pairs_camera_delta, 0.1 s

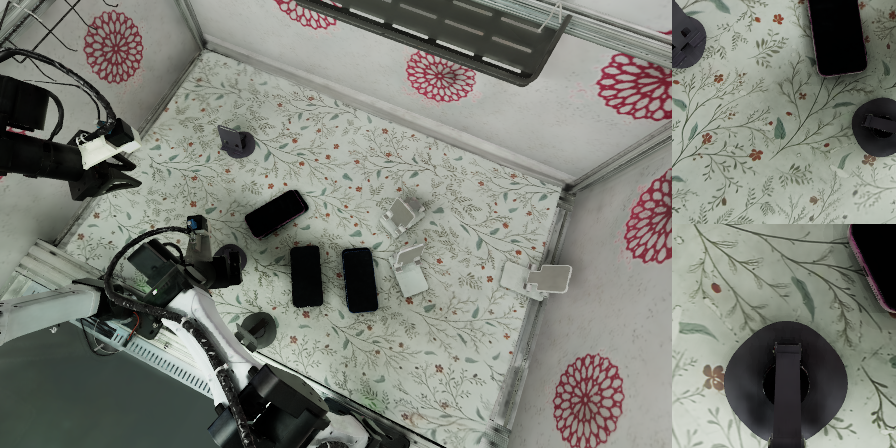R -267 86 768, -2 -15 99, 100 -8 0, 92. L -381 -91 638, 46 6 89, 39 88 -26, 31. Camera 853, 0 -30 -95

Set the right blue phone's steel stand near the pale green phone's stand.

R: position x=-1 y=+0 z=-9 rotation rx=+0.2 ry=-0.2 rz=+0.1 grip=+1 | L: position x=+0 y=+0 z=+0 grip=+1
